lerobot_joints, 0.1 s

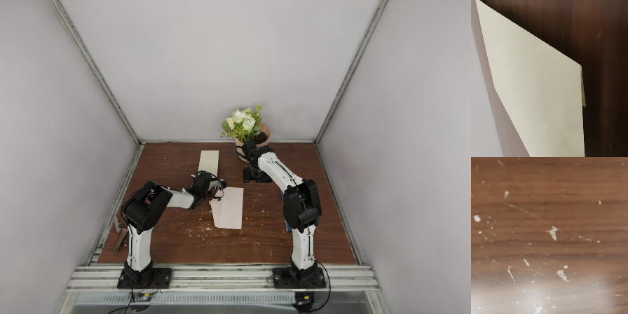R joints 23 115 100 -66 10 25, 387 -162 113, 15 -10 -98, -4 -99 9, 80. L joints -33 119 56 28 -29 76, 461 108 35, 86 2 -51, -51 6 -86, 23. Camera -107 -60 903, 63 0 -77, 0 -100 -1
{"right_j1.pos": 23.5, "right_j2.pos": 114.9, "right_j3.pos": 100.0, "right_j4.pos": -65.9, "right_j5.pos": 9.6, "right_j6.pos": 24.7, "right_grip.pos": 87, "left_j1.pos": -32.9, "left_j2.pos": 118.6, "left_j3.pos": 56.0, "left_j4.pos": 27.7, "left_j5.pos": -29.2, "left_j6.pos": 75.9, "left_grip.pos": 25}

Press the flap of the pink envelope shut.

{"right_j1.pos": 23.5, "right_j2.pos": 114.9, "right_j3.pos": 100.0, "right_j4.pos": -65.9, "right_j5.pos": 9.6, "right_j6.pos": 24.7, "right_grip.pos": 88, "left_j1.pos": -31.8, "left_j2.pos": 118.5, "left_j3.pos": 62.7, "left_j4.pos": 14.3, "left_j5.pos": -25.2, "left_j6.pos": 70.5, "left_grip.pos": 26}
